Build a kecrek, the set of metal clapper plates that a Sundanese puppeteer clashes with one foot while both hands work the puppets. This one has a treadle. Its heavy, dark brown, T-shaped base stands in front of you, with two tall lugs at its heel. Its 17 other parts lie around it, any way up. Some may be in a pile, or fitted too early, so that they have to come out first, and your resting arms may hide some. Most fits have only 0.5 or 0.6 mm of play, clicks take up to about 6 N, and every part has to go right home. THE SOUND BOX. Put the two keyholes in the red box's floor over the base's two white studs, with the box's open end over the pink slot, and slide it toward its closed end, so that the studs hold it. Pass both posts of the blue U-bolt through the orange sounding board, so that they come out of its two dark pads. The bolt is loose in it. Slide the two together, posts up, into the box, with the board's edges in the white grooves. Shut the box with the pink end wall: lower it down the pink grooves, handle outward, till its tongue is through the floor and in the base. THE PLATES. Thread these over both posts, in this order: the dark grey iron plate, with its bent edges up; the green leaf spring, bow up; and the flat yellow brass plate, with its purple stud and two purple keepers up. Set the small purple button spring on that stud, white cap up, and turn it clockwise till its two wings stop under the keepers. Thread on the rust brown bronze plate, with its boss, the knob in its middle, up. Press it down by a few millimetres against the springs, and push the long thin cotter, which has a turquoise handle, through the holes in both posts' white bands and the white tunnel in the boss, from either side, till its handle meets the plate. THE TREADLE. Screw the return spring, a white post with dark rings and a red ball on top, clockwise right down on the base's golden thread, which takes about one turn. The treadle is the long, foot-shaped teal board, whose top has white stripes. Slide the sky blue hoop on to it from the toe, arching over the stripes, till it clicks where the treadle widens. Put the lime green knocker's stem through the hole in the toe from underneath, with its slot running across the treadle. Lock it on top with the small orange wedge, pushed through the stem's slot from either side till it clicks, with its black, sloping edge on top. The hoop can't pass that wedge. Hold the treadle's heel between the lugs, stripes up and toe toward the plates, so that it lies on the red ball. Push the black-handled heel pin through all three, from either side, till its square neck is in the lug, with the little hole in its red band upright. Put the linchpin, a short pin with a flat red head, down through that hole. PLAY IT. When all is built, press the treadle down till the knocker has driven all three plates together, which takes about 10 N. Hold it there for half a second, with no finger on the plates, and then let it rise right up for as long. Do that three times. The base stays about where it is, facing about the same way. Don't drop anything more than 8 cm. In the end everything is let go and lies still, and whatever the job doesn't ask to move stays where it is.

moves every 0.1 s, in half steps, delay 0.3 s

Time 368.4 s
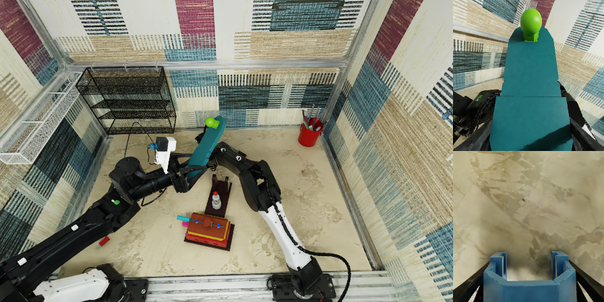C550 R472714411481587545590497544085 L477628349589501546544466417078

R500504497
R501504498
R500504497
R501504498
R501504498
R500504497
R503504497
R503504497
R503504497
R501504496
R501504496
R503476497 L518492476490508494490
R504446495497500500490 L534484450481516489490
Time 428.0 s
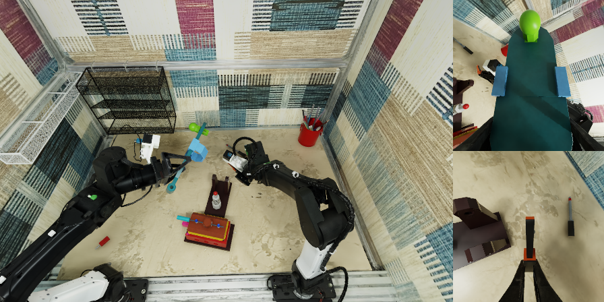C550 R506692385462576553554472579011 L467628347588515546532410469078

R413424545525496557490
R409418544527494561490
R408408535527490564490
R412400531529488566490
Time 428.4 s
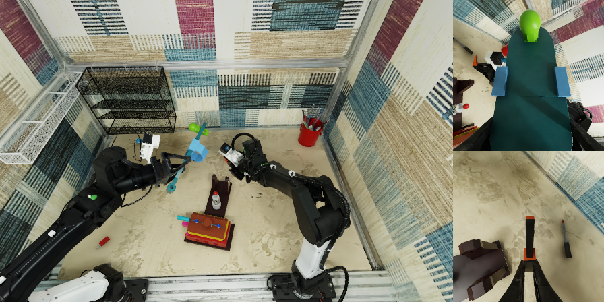C550 R497686392448561560560476576011 L467628347588515546532410469078

R417394519530484564490
R420392509530480564490
R425390493533476561490
R430390481534474559490
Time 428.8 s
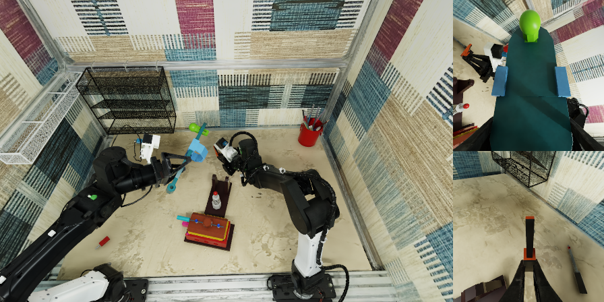C550 R486681397434541563563485576011 L467629347588515546532410469078

R439392467534472557490
R444392458535470555490
R455394444537470552490
R461396434540468549490
